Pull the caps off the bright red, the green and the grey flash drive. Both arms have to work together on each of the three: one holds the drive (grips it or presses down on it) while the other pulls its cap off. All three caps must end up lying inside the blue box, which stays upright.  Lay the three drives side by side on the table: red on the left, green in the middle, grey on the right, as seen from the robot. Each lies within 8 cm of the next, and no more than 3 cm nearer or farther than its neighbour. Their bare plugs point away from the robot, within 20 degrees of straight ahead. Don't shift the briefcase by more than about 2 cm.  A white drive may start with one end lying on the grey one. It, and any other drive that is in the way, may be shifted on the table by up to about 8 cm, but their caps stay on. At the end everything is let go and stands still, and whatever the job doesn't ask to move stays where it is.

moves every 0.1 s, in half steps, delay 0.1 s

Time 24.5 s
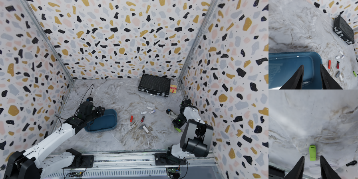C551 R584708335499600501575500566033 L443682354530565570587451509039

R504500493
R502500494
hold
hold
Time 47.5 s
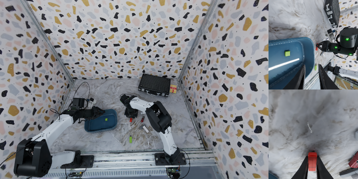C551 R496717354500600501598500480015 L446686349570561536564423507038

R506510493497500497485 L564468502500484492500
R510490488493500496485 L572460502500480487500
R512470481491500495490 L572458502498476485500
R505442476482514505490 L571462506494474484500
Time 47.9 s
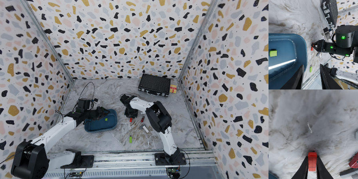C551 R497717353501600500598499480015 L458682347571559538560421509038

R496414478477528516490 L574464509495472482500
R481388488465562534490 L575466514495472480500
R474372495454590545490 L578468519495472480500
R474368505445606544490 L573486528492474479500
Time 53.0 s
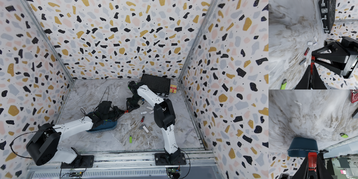C551 R490690355460588473554498416016 L483685351572553545544415529007

L472486481
L479504486
L483518487
L485522487
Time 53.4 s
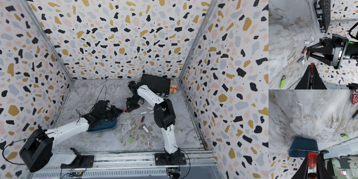C551 R490690356461588473554498416016 L481680350573550546543413526007

L484520489
L486518490
L488512492
L493502496
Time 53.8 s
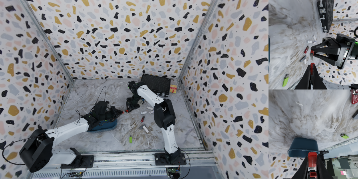C551 R490690356461588473554498416016 L480683349573552545544415528007

L496496499
L500498500
hold
hold
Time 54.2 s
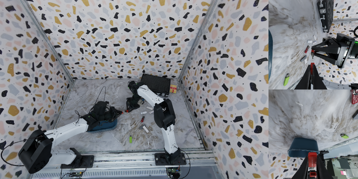C551 R490690356461588473554498416015 L479683349573552545544415527007

hold
R499504498514482502490 L477526487487498515494
R496508499530462505490 L452552471476496531494
R492510483548428508490 L425550470474496545494
R488506469561398514490 L411534476479498550494
R482500455566376515490 L409508492489498551494
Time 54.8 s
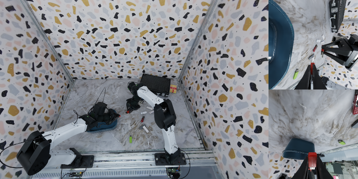C551 R490693353465591477572510432015 L471690344563568538557426537007

R482500453568364518490 L411492499496500549494
R486504454564360517490 L413490499498502549494
R488508455563358514490 L410492501497504551494
R488508455559356513490 L412492503499504552494
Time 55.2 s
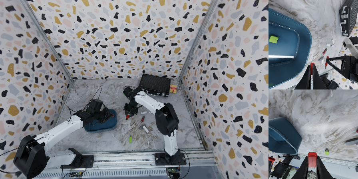C551 R489694343472594481596527495015 L459688345547580538571440537007

R486506454557352512490 L413490506499504552494
R486504454553350511490 L413494512502504551494
R486506454552350509490 L415498519504502551494
R487506452546350507490 L420512524504502551494
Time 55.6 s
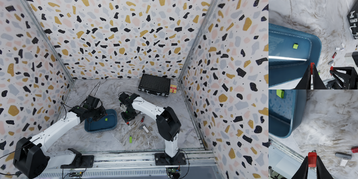C551 R488695334480597486572525564016 L447685347530587539583456535007

R487508452544350507490 L425522528504500551494
R486508454540348505490 L441536531504500549494
R487508452537348502490 L455540533507500546494
R484508454535346502490 L479550529506502535494
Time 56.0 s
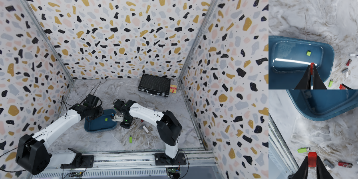C551 R487697325487599490509511599015 L439690351512591540591474533007

R484512454531346501490 L498560527505504524494
R484518456527346500490 L508568515502504513494
R483524459525346499490 L509568511503504505494
R482532463523346499490 L502562507501502504494
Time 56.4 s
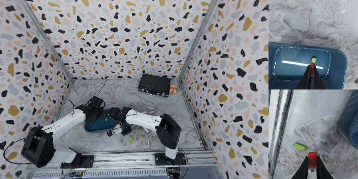C551 R485699318493600495439500579015 L439700352506592540593481531007

R481540465520346495490 L501556504
R476548474518358497490 L500548500498500506494
R475558480514368496490 L499542496496500505494
R483576487507408496490 L498532493494500507494
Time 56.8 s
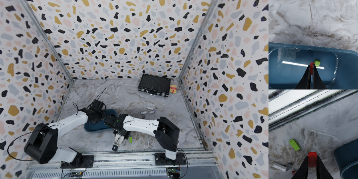C551 R481703313495600500403495522016 L438708351505592539594482530007

R491588487502444494490 L495528490494498507494
R508576488496470491490 L495522490494498507494
R517558486495484488490 L496518493494498507494
R514538487495490490490 L497514497496498505494
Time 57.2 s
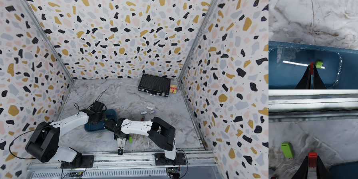C551 R481713312498600500400498501016 L438710350505593538594483530007

R510528488496492493490 L497512497496498505494
R507524490495494494490 L497512497496498505494
R507524490495494494490 L497512497496498505494
R510524488496494493490 L497510497
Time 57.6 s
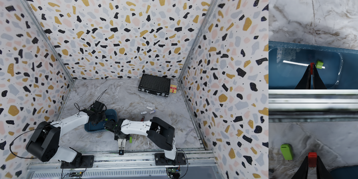C551 R482713312498600500400498499016 L438711350504593537594484530007

R510524488496496493490 L496504499
R507520490495496494490
R504512493
R499504496
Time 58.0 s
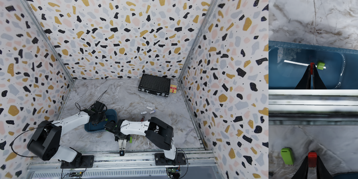C551 R483716311502600498400502497016 L438711350503593536594485531007

R497500495
R499500496
hold
hold
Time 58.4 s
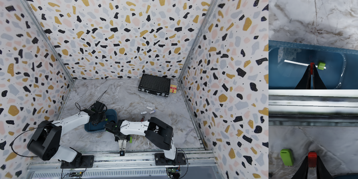C551 R483716311501600498400501497016 L437711350502593536594486531007

hold
hold
hold
R500500500500500500519 L502498501500502500521
R499498502500500500519 L502498501500502500521
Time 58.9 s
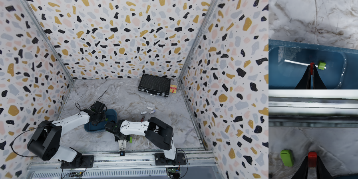C551 R483716311501600498400501497017 L437711350502593536594486531010

R499498502500500500516 L502498501500502500517
L503498503
L503498503
L503498503
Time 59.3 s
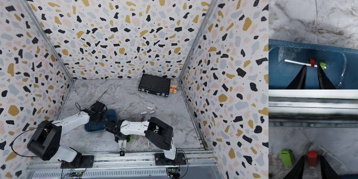C551 R483716311501600498400501497033 L437711350502593536594486531026

R504492499501500498500
R509484498499502496500
R511462497 L499480489496500501500
R511440497500502494500 L496462478491502502500
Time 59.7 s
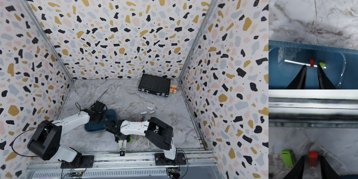C551 R484716310503600497400503497033 L437711350502594535594486531026

R508422502503520497500 L508424479489506488500
R507410504505540497500 L520392481490510476500
R517418513509582496500 L532386484492526441500
R527430521514616496500 L530400484489538416500
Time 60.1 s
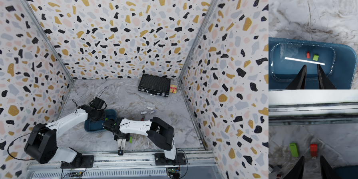C551 R483707311504600496401504510033 L441697350513593533594477527026

R542448529516642494500 L514428479490544407500
R548458537520654495500 L518436480493548408500
R550466544522662496500 L520448487502544430500
R552472544524664497500 L516462496508534450500
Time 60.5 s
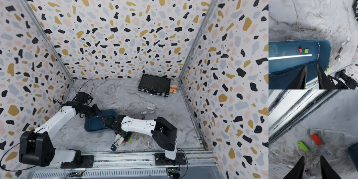C551 R488702314506600500429505570033 L438688350552582525581444518026

R555480541526666497500 L516474494507524469500
R557486540527666500500 L514482494506516481500
R555486539529666500500 L512484495504510487500
R554484543532666503500 L507486498503506490500
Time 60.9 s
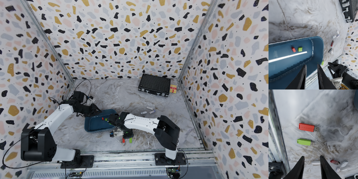C551 R496703318512599503498497600033 L439687350561576521576436509026

R550484544536664504500 L505488497503504490500
R552486544538664505500 L504490499502502492500
R550486544540664507500 L504492499502500494500
R549486546543664509500 L502496499
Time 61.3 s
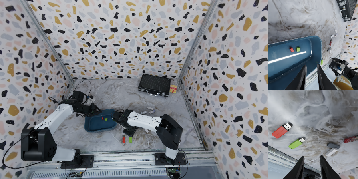C551 R503703322517598505568484572033 L440686350564574521575434507026

R547488547547662512500
R544490550549662512500
R541494552552662513500
R541498554554662514500
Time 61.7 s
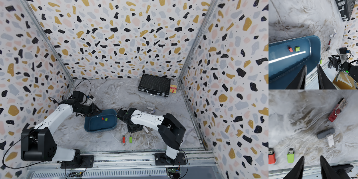C551 R509705326522597507598478502033 L440685350565573521574433507026

R534508547554658514500
R527514541556654514500
R518510532549624512500
R512508524541598508500
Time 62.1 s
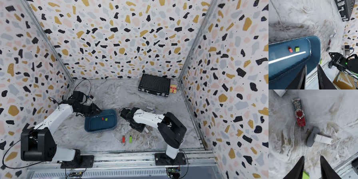C551 R513709329525596510575487435033 L440685350565573521574433507026

R508500523530564505500
R508496521522540502500 L499504498
R509496519517522499500
R511496518513512498500
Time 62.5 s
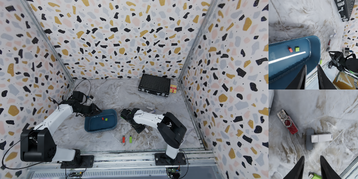C551 R513709329525596511557495418033 L440685350565573521574433507026

R511496518514508496500
R511494518512506495500
R510494515509506496500
R507494512507504498500
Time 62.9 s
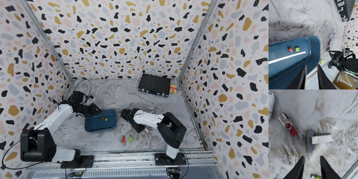C551 R514709331526596513555497416033 L440685350565573521574433507026

R504496507
R501496502
hold
hold
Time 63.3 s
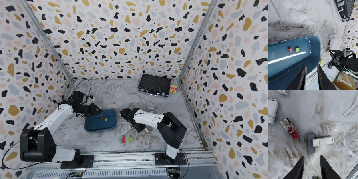C551 R514709332527595515554498416033 L440685350565573521574433507026

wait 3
R501508502
R507520504
R508532507
R506538508
R498536508
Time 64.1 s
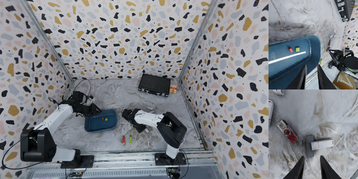C551 R516712332527595515552498415033 L440685350564573522574433507027

R494536505
R498534501
R500530500
R500524500
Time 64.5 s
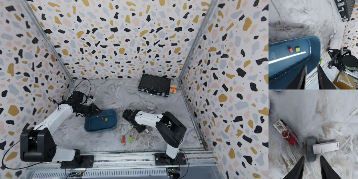C551 R516715333526595516553500415033 L440685350564573521574433507026

R500520500
R502518499495496496500
R503518497495496496500
R503516497495496496500
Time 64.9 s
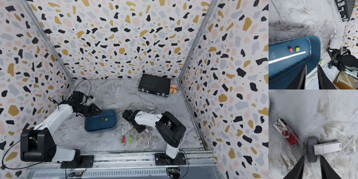C551 R515716333525595517553501415033 L440685350564573521574433507027

R503514497495498496500
R501508498
R501504498
R501504498
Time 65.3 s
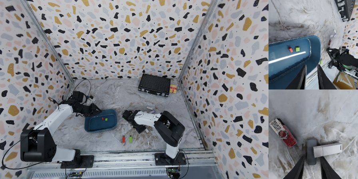C551 R515717333526595516554499416033 L440685350564573521574433507027

R501504498498500499466 L508498502499502498511
R501504498498500499466 L514494502499502496511
R504504495496500499482 L526490503500502492507
R504504495496500499482 L538488505499504489500
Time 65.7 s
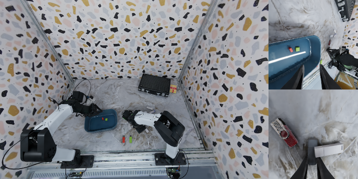C551 R515717333526595517554500416018 L440685350564573521574433508037

R497504497497500497482 L546484507500506487500
R489502501 L550482506500506485500
R482500503 L551480511500504485500
R473498507497500497490 L550476513500504485500
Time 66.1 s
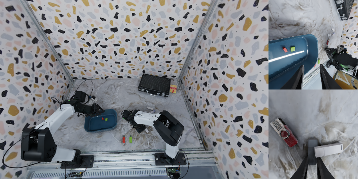C551 R515717333528595515554497416018 L445684349567572519572431508038

R474478505 L552476513501504484500
R476460505501502504490 L552474515503504484500
R475440501496486513490 L551470517503504484500
R474424497488468519490 L552468515503504484500
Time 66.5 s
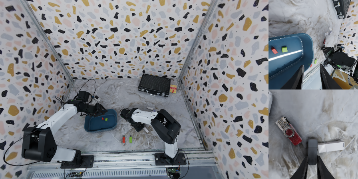C551 R513715335529595513555494416018 L451683349571569517569428508038

R468418501482430532490 L553468518503504484500
R462414508479398544490 L553468518505504483500
R459420517483374549490 L555468518505506483500
R452428521489358551490 L555468518505506483500
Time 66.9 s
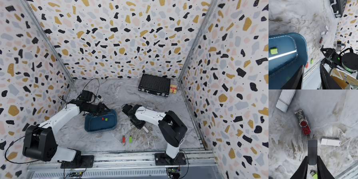C551 R511706335510599508581496442018 L457682349574566515565425508038

R443438525501350554490 L555470518505506483500
R435440531510346557490 L555470518505504483500
R428436539525346564490 L555472518505504483500
R424430545536348569490 L555472518505504483500
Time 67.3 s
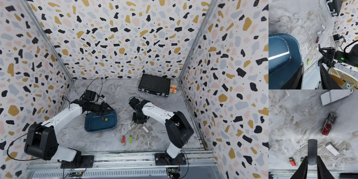C551 R509702338486599499599514505018 L463681350577562514562422508038

R421430548549350573490 L556476516505506483500
R421432548559354576490 L556478516505506483500
R421434548569358577490 L556482516505506483500
R423438548575362578490 L556486516505506483500
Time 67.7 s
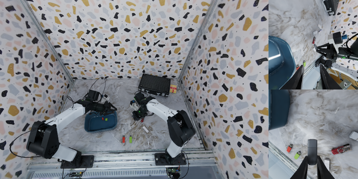C551 R503698344458590495566535566018 L469681351580559512558419508038

R427442549582370576490 L552492513503506482500
R432444549586378575490 L551498511501506484500
R445448538576404562490 L541502504500504487500
R456450531565426548490 L532506499497504489500
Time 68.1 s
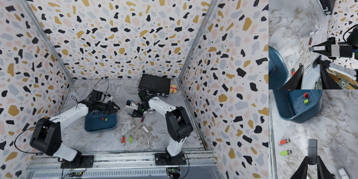C551 R498698351437577490510521597018 L474681353583555512554416507038

R463452520546452536490 L524502497498504491500
R468454516531470528490 L519498499500504492500
R471458512519484522490 L517496499502504494500
R476462512513490518490 L517496499502506494500
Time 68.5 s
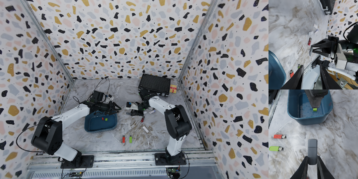C551 R496696352433573489491507599018 L475682353584554512553416509038

R476462510509494517490 L516496496502506494500
R478464510508494517490 L516496496502506494500
R481466509506496514490 L513496498501504496500
R486476504505498510490 L508496500
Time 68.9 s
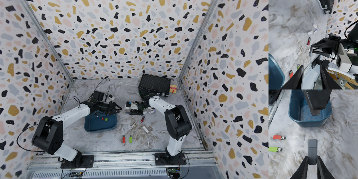C551 R494693354429570489488503599018 L477682352585552510552415507038

R494486500503500505490 L504498501
R498492499
R499494498
R501496496
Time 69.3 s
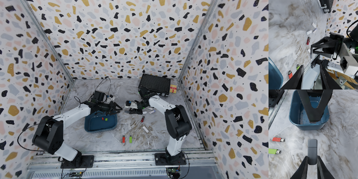C551 R493692354428568490488502599018 L477682352585552510551414507038

R501496496
R501496498
R501496498
hold
hold
